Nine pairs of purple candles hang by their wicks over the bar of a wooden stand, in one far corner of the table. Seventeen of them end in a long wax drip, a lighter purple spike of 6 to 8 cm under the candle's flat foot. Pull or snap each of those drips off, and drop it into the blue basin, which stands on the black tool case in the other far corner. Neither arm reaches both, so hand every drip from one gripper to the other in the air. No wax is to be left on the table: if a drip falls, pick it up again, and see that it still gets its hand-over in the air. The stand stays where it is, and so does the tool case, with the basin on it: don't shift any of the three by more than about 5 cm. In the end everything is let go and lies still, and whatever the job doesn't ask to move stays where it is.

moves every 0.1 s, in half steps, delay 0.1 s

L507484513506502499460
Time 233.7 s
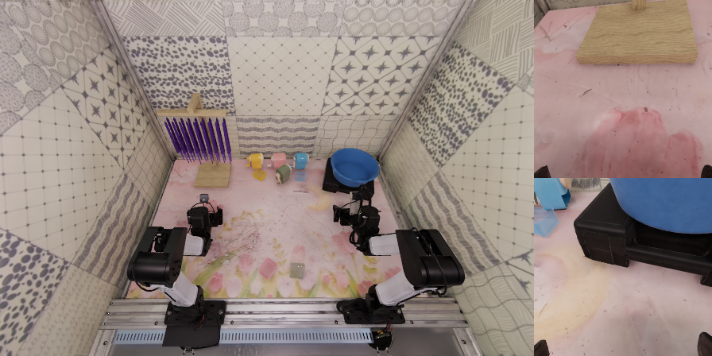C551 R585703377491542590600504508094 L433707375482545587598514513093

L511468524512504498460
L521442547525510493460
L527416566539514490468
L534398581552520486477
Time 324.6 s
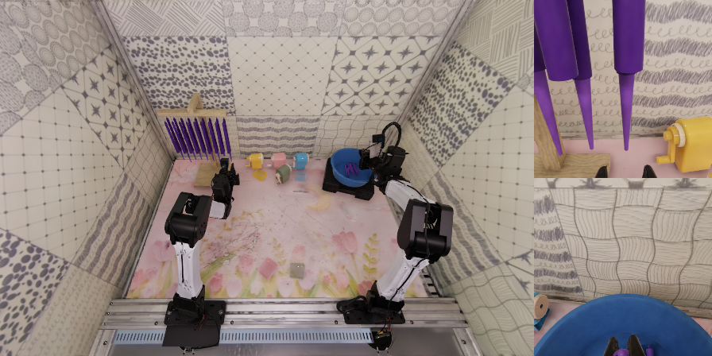C551 R602663422482526595598500518008 L457683420501503600600500499022

R500496500 L502496502
R500494500 L502498500
R500496500
hold
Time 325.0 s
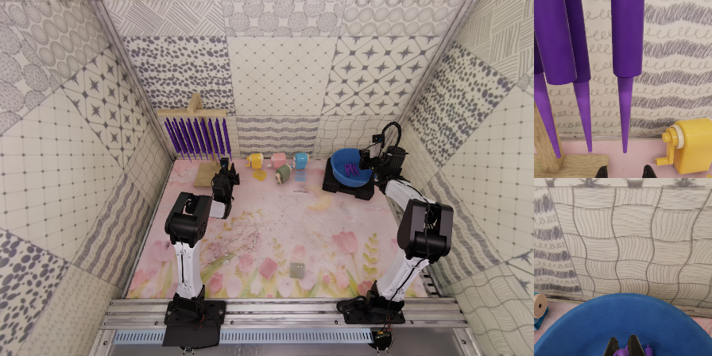C551 R602663422483526595598500518008 L457683420502502600600500498022

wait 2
R499518504494500499493 L499504518
R500538508485500499493 L499508537
R497568515471500495493 L500510551
R495598517458500494493 L498514551
R497612515454500493493 L494512532
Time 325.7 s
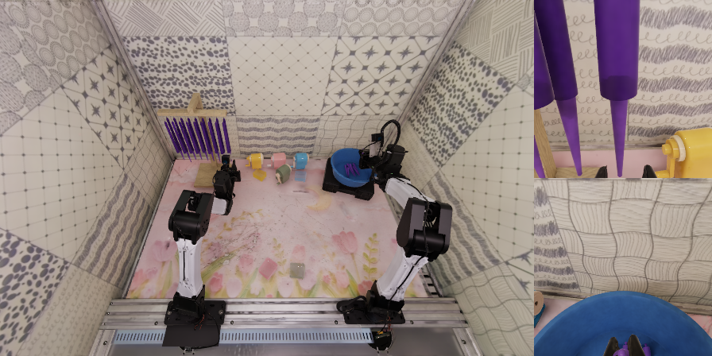C551 R603666424483531594598499518008 L458683425502500600600499498022

R491614508456500494493 L493510516
R489590498467498496493 L493510503
R489564494479498498493 L494508501
R491540494487498498515 L494506501498498500496
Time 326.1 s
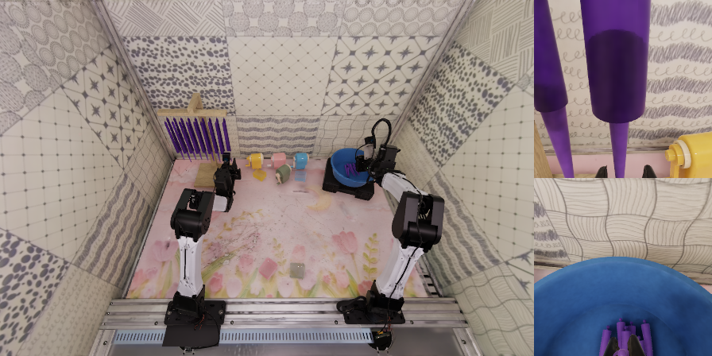C551 R604679427485548587599500517008 L458684428502501600600500498022

R491524498494498499515 L494506501
R491520498496498499512 L496504501498498500480
R490516500 L496502501500498500482
R480500494496498501506 L498502500500498500494
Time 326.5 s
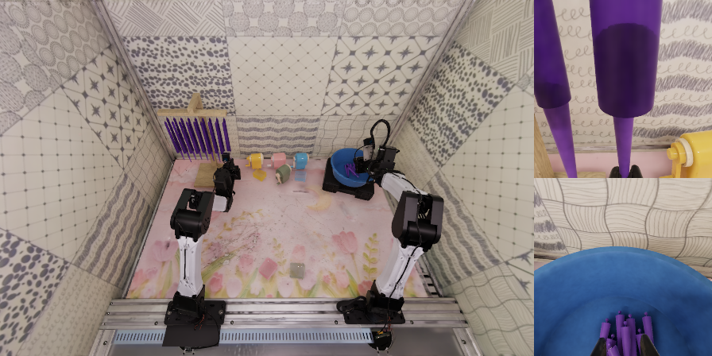C551 R604680426485550586599500517022 L458684428502502600600500498005

R471482487496498501506
R443456470 L498512500
R422428456 L500522500
R395406433509490504500 L501528484
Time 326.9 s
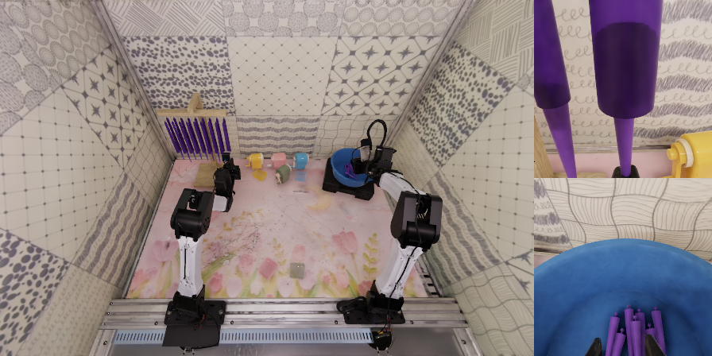C551 R600680425485553584598499518027 L458684428502501600600500498003

R382406417514480510500 L502536467
R374434406517470515500 L512536426494504501498
R369452411520462521500 L524534393492510502498
R359464411525454524500 L554510369493530503498
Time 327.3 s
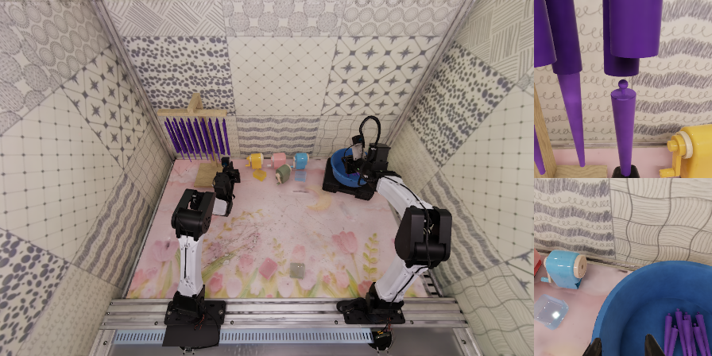C551 R582666413475546585596499528027 L457690423502503600600500498003

R351458415530448527500 L585438370510550498498
R347450415536444528500 L611386389523564493498
R345444416538440529500 L623380401525574491498
R345446414540440529500 L632402413519578494498
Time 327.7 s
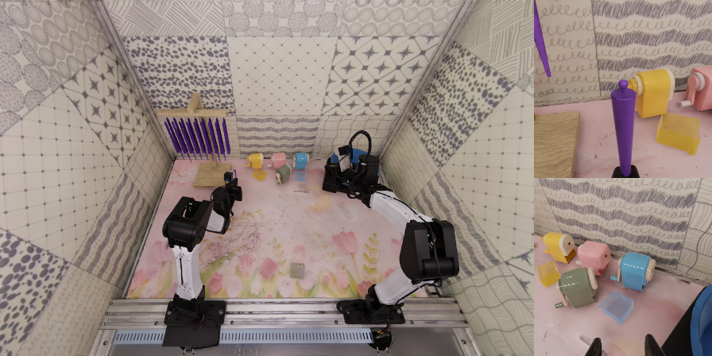C551 R560665401451534580586505551027 L466691404522509597598499478003

R344448412540442529500 L636428415510582498498
R343450414538446527500 L643440419506582499498
R345450416536450526500 L647444419502584502498
R362460431529460523500 L647442427504576499498
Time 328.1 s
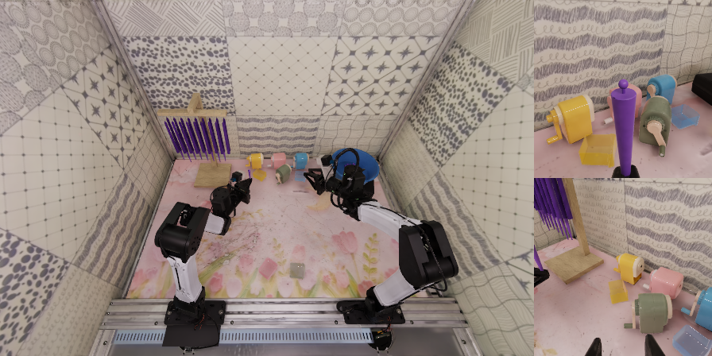C551 R536661389427515567568503573027 L485681395555504583583498445003

R381482446520468519500 L640436432506570499498
R414500464508482511500 L611442444506552499498
R438506475503492507500 L585452453504540501498
R467498486501498506500 L548464466504524501498
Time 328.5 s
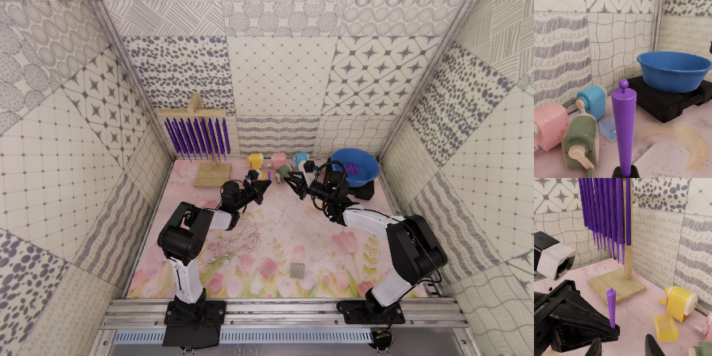C551 R516657381416503554554499584027 L504676388578503562562497422003

R487496496 L526470475504514501498
L512472479506508499498
L511468482508506498498
L509466484510506498498
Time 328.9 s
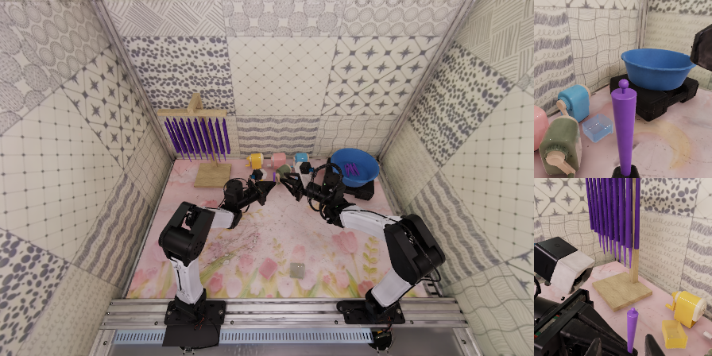C551 R514657380416502553553499584027 L508676387582505558558495419003

L509466484510506498498
R498504498 L507468484510506498498
R498504498 L506476489508504498498
R497504496 L503490493
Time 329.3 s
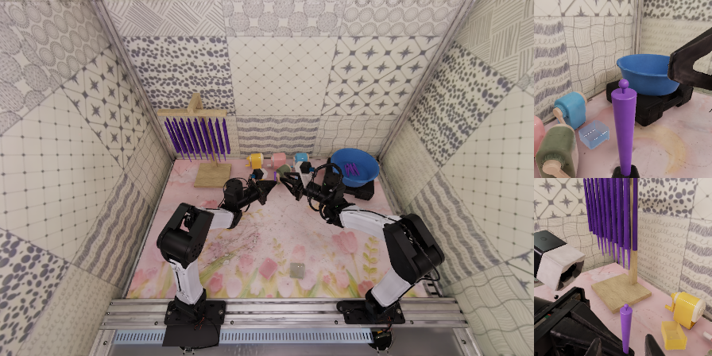C551 R514656380416501554554500584027 L509672385583502556556497417003

R497506496
R497506496
R500506498
R500506500
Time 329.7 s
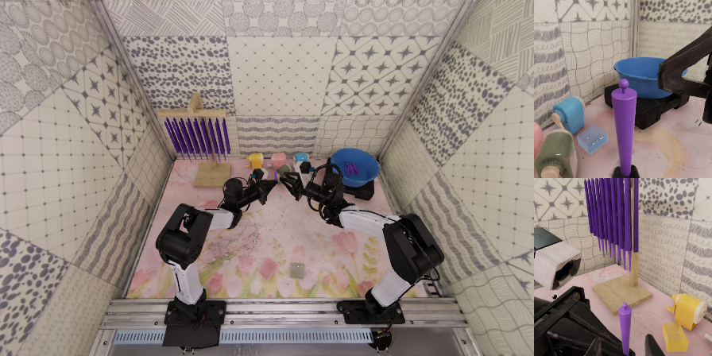C551 R513656380416500554554500584027 L509671384583501555555498417003

R502506500
R502506500 L498504500
R502506500 L498506500
R502506500 L498506500
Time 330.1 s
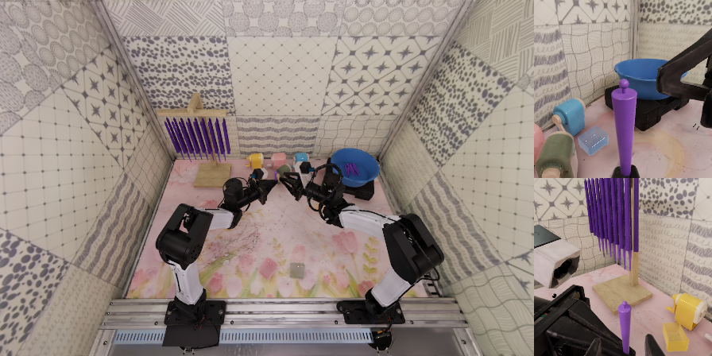C551 R513656380416500554554500584027 L509671384583501555555499417003

R502506500 L498506500
R502504500 L498506500
L498506500
L500506500
